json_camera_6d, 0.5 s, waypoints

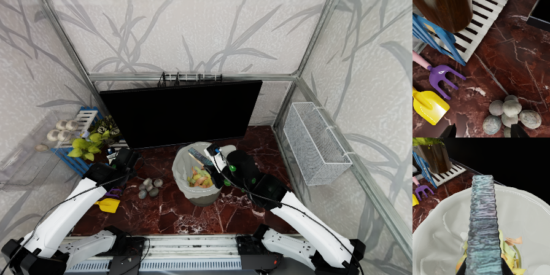R 9 108 641, -65 -15 75, 68 -56 48, 23. L -365 154 749, -37 10 92, 83 -41 38, 49. Camera 894, 0 -65 -76
{"right": {"position": [0.009, 0.108, 0.641], "rotation": [-0.345, -0.819, -0.459, 0.680, -0.555, 0.479], "gripper": 0.023}, "left": {"position": [-0.365, 0.154, 0.749], "rotation": [-0.414, -0.908, -0.066, 0.831, -0.407, 0.379], "gripper": 0.049}}

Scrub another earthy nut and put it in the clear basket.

{"right": {"position": [0.009, 0.108, 0.641], "rotation": [-0.348, -0.818, -0.458, 0.679, -0.557, 0.478], "gripper": 0.000}, "left": {"position": [-0.308, 0.218, 0.842], "rotation": [-0.276, -0.959, 0.058, 0.941, -0.258, 0.220], "gripper": 0.050}}
